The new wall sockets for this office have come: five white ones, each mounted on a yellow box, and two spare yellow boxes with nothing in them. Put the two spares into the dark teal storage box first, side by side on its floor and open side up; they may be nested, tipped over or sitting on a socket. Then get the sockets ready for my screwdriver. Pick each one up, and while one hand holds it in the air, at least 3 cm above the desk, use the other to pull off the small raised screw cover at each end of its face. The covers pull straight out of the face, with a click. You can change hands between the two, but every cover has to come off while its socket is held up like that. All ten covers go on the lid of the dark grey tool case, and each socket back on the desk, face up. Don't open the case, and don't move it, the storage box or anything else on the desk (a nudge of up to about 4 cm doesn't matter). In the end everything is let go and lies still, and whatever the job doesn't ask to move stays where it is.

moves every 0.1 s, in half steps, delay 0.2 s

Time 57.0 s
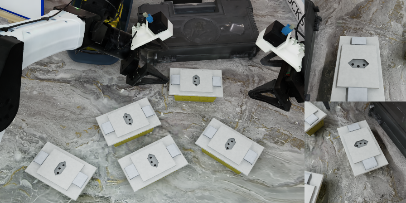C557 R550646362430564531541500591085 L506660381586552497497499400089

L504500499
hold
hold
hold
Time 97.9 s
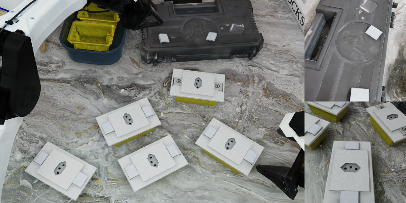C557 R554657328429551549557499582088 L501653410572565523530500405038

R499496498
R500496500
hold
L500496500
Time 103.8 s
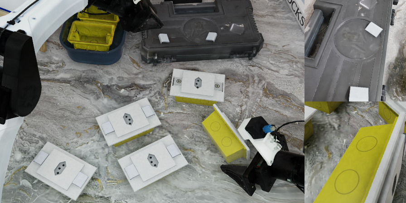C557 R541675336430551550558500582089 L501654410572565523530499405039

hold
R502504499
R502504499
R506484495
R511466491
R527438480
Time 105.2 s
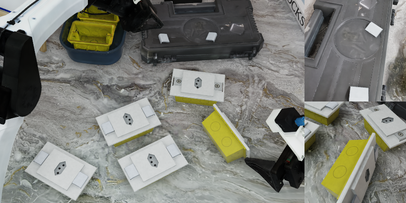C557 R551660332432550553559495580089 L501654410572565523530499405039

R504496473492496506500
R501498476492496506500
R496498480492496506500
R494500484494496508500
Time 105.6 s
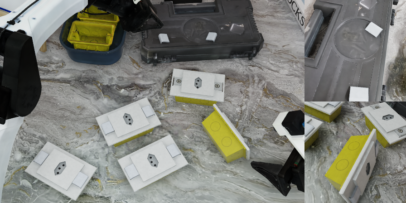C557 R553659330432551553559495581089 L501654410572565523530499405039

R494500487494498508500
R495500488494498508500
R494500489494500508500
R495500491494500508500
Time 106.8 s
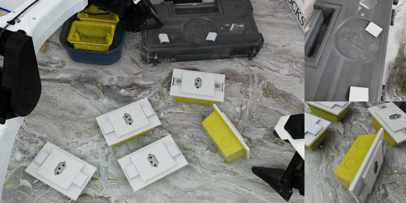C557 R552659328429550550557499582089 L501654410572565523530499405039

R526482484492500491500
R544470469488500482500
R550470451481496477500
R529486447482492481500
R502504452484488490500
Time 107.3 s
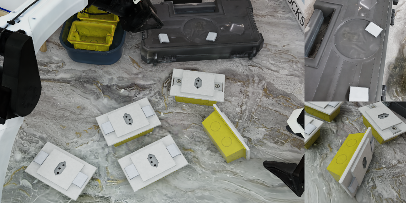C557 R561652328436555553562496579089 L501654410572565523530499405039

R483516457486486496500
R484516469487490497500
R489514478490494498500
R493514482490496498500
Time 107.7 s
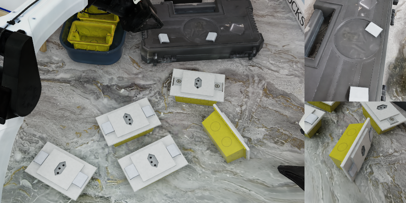C557 R562651324436559549559496581089 L501654410572565523530499405039

R494512487492498499500
R495510491494500499500
R495508494
R496506495
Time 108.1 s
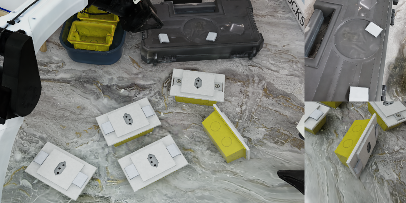C557 R562652323436561546558498582089 L501654410572565523530499405039

hold
hold
hold
hold
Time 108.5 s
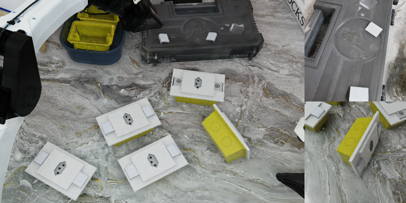C557 R561653322437562546558498582089 L501654410572565523530499405039

R495500509500504500500
R490498516500506497500
R484498531504512492500
R485498544505522488500
R488498554505530488500
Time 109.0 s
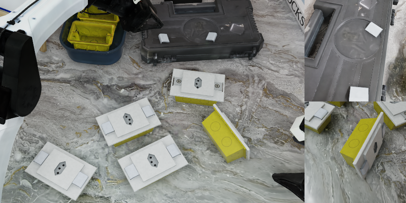C557 R558653322436563544556499583089 L501654410572565523530499405039

R494496565507536489500
R498496572507542489500
R496494573510544487500
R493490573514544486500
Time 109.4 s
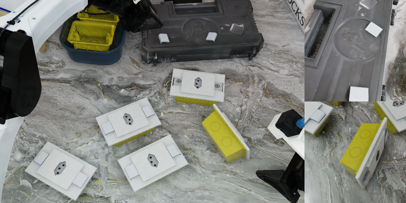C557 R552655325443567547559495580089 L501654410572565523530499405039

R493486573518546488500
R491484570519548489500
R488482567522548489500
R481484562524548491500
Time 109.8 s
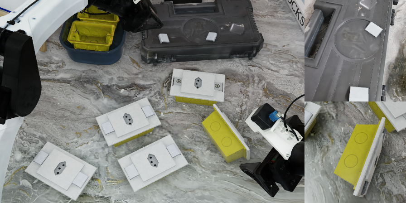C557 R547658329454572551565489575089 L501654410572565523530499405039

R478486558524548491500
R475484554525548492500
R471480553527546495500
R477482553528544500500
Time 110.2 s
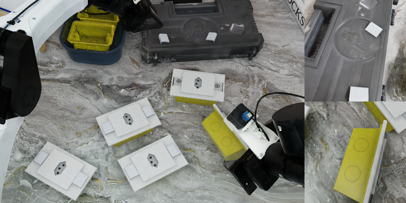C557 R540662330467576556571480568089 L501654410572565523530499405039

R478482555528542503500
R486492558528534508500
R492506556526526512500
R498512554524518516500
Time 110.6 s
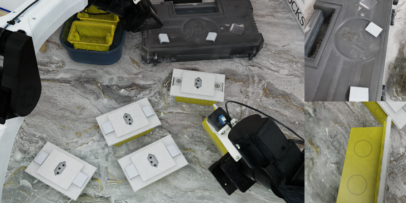C557 R538668333483577562576471557089 L501654410572565523530499405039

R495510551521512516500
R491500549521508516500
R483486545520504515500
R481482539520502515500
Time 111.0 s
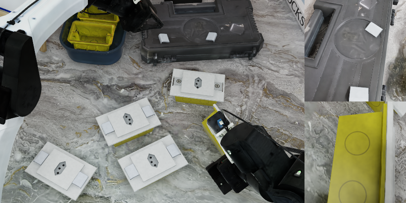C557 R540676335487575564580470552089 L501654410572565523530499405039

R482482538519502513500
R487488534515502511500
R490490532513502510500
R488488533516500510500
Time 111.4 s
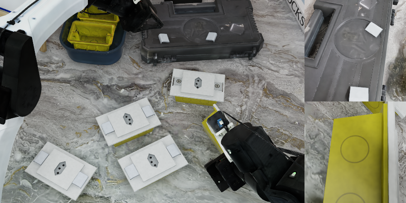C557 R540678337486574566581470551089 L501654410572565523530499405039

R489490530516500510500
R489486530515500508500
R486478530515500508500
R487474529515500508500
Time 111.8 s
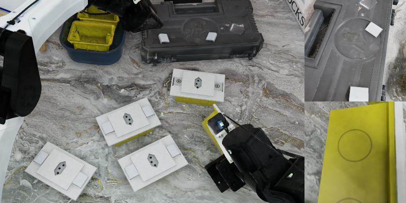C557 R540680338485574566581471551089 L501654410572565523530499405039

R489474527515502508500
R490476526514502507500
R491476523512502508500
R492478522511502507500
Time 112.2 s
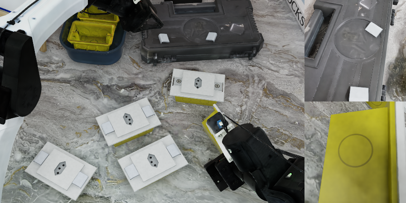C557 R539680339484573567581471551089 L501654410572565523530499405039

R493482516509502505500
R493486511507500505500
R496490508
R500494503
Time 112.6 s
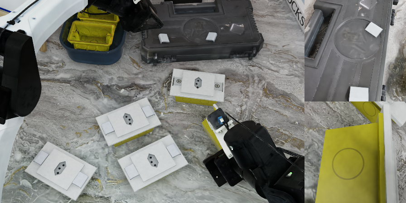C557 R539678341483570569582471550089 L501654410572565523530499405039

hold
hold
hold
hold
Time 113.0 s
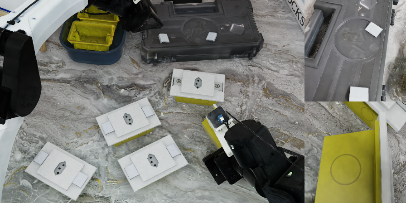C557 R538677342482569570582471549089 L501654410572565523530499405039

hold
hold
hold
hold
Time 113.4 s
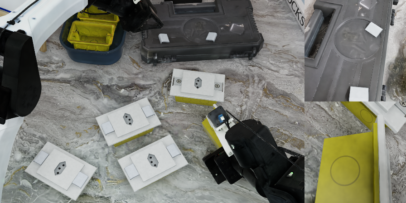C557 R538677342482569570582471549089 L501654410572565523530499405039

R502502499499500498460
R500502500499500498460
R500502500500500500460
R499502498500500500460
R499502498500500500460
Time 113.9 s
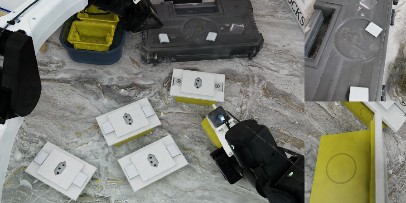C557 R539677342482569570582471549052 L501654410572565523530499405039

R500502500500500500460
R501478504
R501456507
R497428513
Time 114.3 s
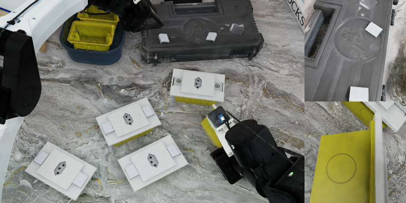C557 R539677341483569570582471549052 L501654410572565523530499405039

R494404521
R492402522
R487422519511492494490
R482444515517484486490
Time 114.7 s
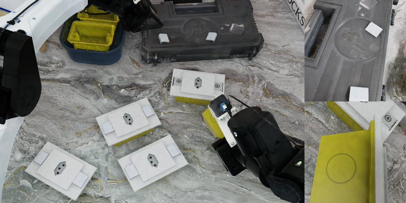C557 R538665344482568571583472548052 L501654410572565523530499405039

R473464517527478480490
R464466525537474479490
R453464534546470480490
R453466537549470480490
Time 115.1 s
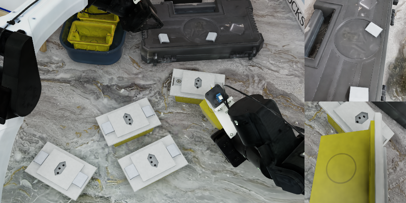C557 R535661345481565573575462554052 L501654410572565523530499405039

R450464536550470482490
R447454539553470485490
R444450539554470487490
R443446537555470488490
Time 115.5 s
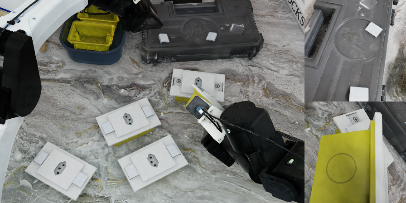C557 R529662348476556579559444558052 L501654410572565523530499405039

R443444534556470490490 L495496488500502500500
R442442533556468490490 L490490475500504500500
R440440531558466491490 L479482450500510500500
R436436530556464492490 L472472432500514500500
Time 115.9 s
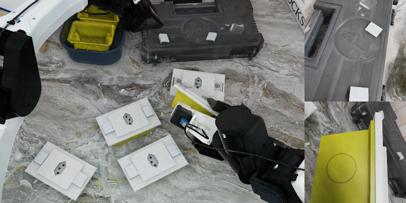C557 R523661352469544584542427554052 L501654409572566522530499405039

R438434528556464492490 L469462425503516497500
R439432527557464494490 L468462420502518496500
R444432526557464494490 L465468417499518496500
R445432525557464494490 L467474416497520497500
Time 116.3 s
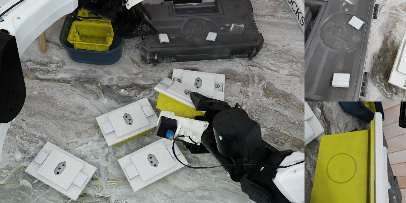C557 R515660356457533584524414546052 L497648399572566519525500403039

R444430523557464494490 L467480413496520498505
R440426521557462494490 L466482412495520497505
R437422524559462496490 L466482409495520497500
R438420523559462496490 L466482409493520498500
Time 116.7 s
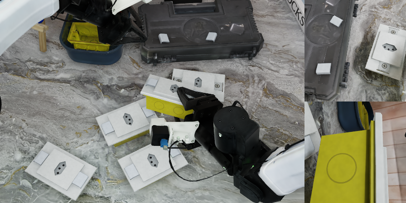C557 R509661359446524581508406533052 L492642387574566514517502402043

R453428515547472500490 L475492432493516498500
R460434508543474501490 L479494437492516496500
R464440507538478502490 L479502440490514498500
R466448510535480502490 L477504438490512498500
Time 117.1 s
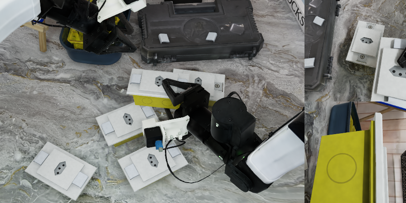C557 R503657362436514575498401517052 L488637378575566510510504401043

R474452509530484501490 L482500447490510498500
R483454504525488505490 L486498452492510496500
R488456502519492507490 L488500458492508496500
R491460502516494510490 L488506461490508498500
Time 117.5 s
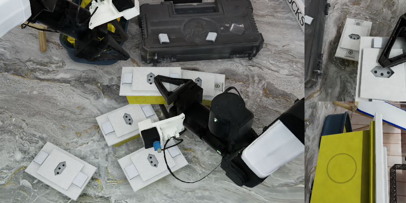C557 R500655363430510571494401508052 L485636372575566506506503400043

R493462504513496510490 L488506463490506498500
R494464505513498510490 L489504465490506498500
R495466504512498508490 L489506465489506496500
R497474503509498508490 L489504465489506496500
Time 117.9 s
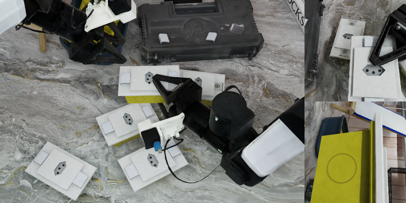C557 R499653363429507570494400505052 L484635369574567505503503400043

R498486501505500503490 L491506471489506496500
R500494500 L492508475489504496500
L496510480491502495500
L497510481492502496500
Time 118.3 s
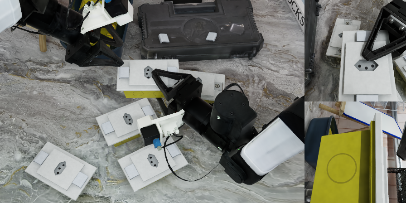C557 R498650363428502570497400500052 L483634367575567503502503400043

L496510483492502496500
L499508486492502496500
L498506488492502496500
L498504491495502497500
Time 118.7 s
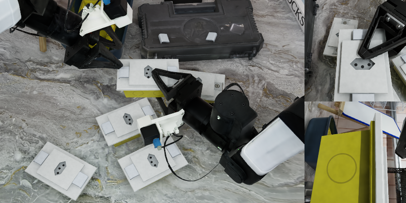C557 R498650363428502570497400500052 L483635365575566502501501400043

L499502493
L499504496
hold
hold
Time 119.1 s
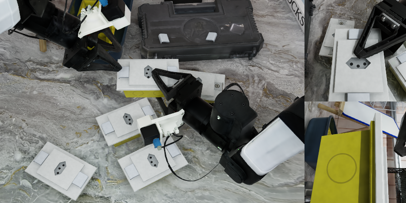C557 R498650363428502570497400500052 L482635364576565500500499400043

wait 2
L507514499
L514526499
L514524499
L517522504503498497500
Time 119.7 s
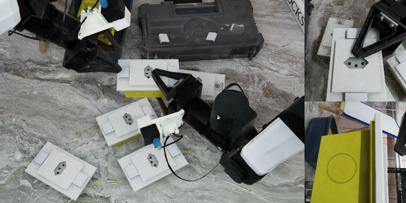C557 R498650364428503570497400501052 L482637364576565499500498400043

L518518506
L518520503
L519516505
L517506504
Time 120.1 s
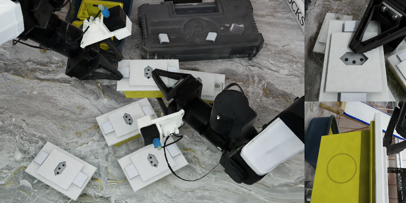C557 R499650364428503570497400501052 L483642363576565499501497400043

L515506506
L512510505
L511514504
L510514502
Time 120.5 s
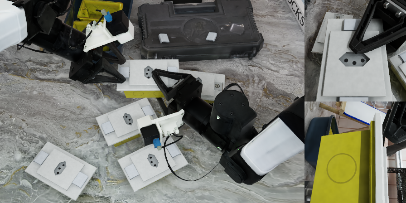C557 R499650364428503570497400501052 L484644364577564500501498400043

L511508504
L510504502
R499494498 L510502502
R499494498 L510502502
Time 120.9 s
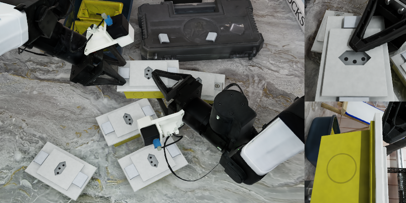C557 R499651364429504570496400501052 L484645364577564500501499400043

R500494500 L508502501
R500494500 L508502501
R500494500 L508502501
R500494500 L504502502
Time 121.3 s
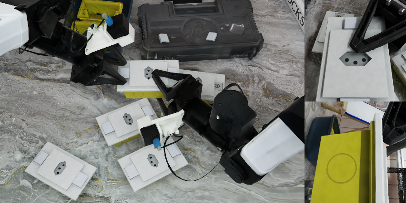C557 R499651364429504570496400501052 L484645364577564500501499400043

R500494500
R500496500
R499496498
R499496498
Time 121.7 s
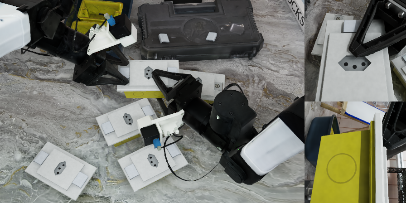C557 R499651364429504570496400501052 L485645364577564500501499400043

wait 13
L500502500500500500460
L500502500500500500460
L500500500500500500475
L499502498500500500475
L499502498500500500475
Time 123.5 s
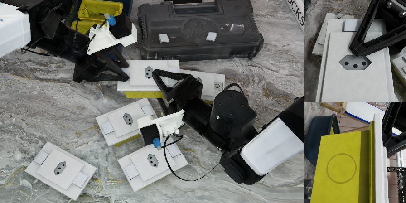C557 R499651364429504570496400501052 L485645364577564501501499400026

L500492500498500501490
L500482500498500504490
L500472500497498505490
L498462504498498507490
R500504500 L498460501495498507490
R500512500 L498460501495498507490
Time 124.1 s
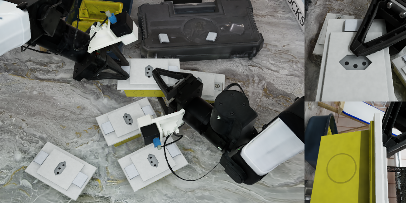C557 R499649364429501570498400499052 L485643364576566501501500400026

R498522501495500494490 L498462501494496505490
R498532501491500492490 L498464501494496505490
R500538500490500490490 L498460501495496504490
R501540502490500490490 L500456503495496504490
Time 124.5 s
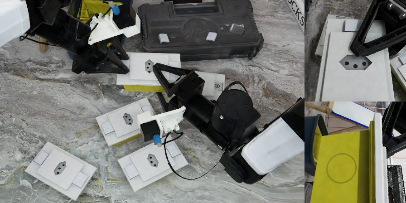C557 R498645364428496570502400496052 L485638364573569500502498400026

R503542500488500489490 L501460504
R503546500488502489490 L502464506
R502548499489500486490 L502468506
R501516502 L503476503
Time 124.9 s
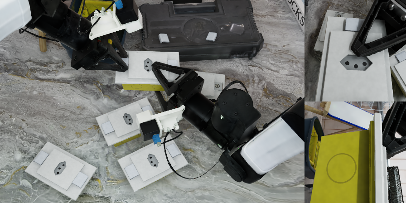C557 R498648363428500569500400500052 L485635364570572500504496400026

R499474506509500505490 L501482502
R498458504513500510490 L503484503
R497456505513500510490 L503488503
R498458504512500511490 L503492500
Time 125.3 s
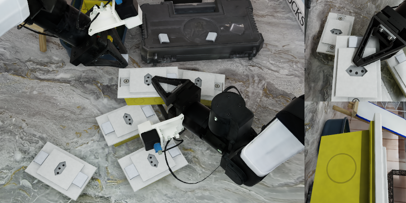C557 R499655363428509569493400506052 L485634364570571501504497400026

R498464504510500510490 L504494499
R498468504509500508490 L504498499
R497478503505500506490
R498486501
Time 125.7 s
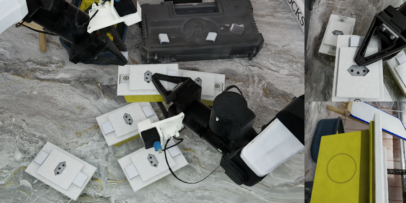C557 R498652363428504569496400502052 L485633364571571501504497400026

R500494500
hold
hold
hold
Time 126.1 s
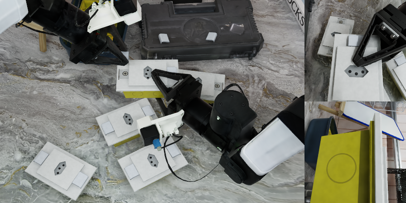C557 R498650363428502569498400500052 L485632364571570500504496400026

hold
R500504500
R500504500
R500504500
hold
R500504500
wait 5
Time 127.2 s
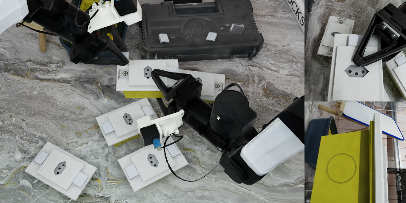C557 R498650363428502569498400501052 L485633364571570500504496400026

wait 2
L510508518502496499490
L521516535502492499490
L536528556502488499490
L545534567503484497490
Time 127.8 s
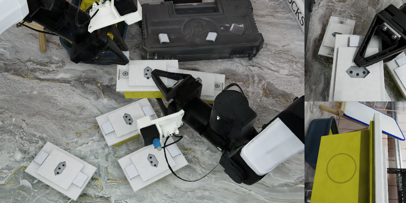C557 R498650363428503569498400501052 L486633366572570501505496400026

L548534574504482499490
L551532574506480501490
L552528579507480499490
L551530580507480499490
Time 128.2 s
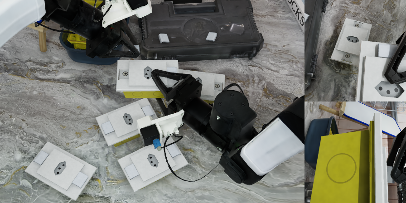C557 R498650363428503569498400501052 L492640376573568506513495401026

L551532580507478499490
L552534582508478501490
L552532579508478501490
L554530580508478501490
